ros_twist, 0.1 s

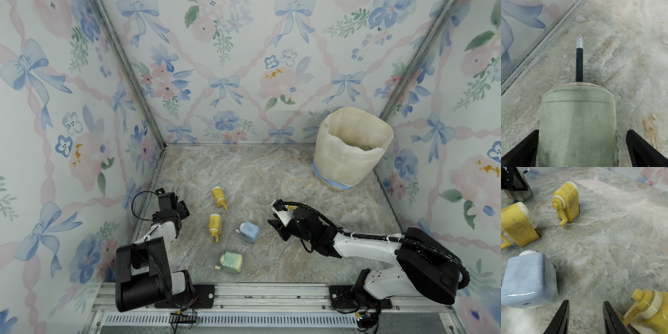R 250 -12 102, 55 65 -52, 76 -65 0, 31. L 306 416 51, 59 36 -72, 52 -86 0, 80. Camera -123 75 882, 63 0 -78, 0 -100 0

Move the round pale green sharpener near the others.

right_twist: {linear: {x: 0.000, y: 0.000, z: 0.000}, angular: {x: 0.00, y: 0.00, z: 0.00}}
right_gripper: {position: 0.030}
left_twist: {linear: {x: 0.000, y: 0.000, z: 0.000}, angular: {x: 0.00, y: 0.00, z: 0.00}}
left_gripper: {position: 0.081}
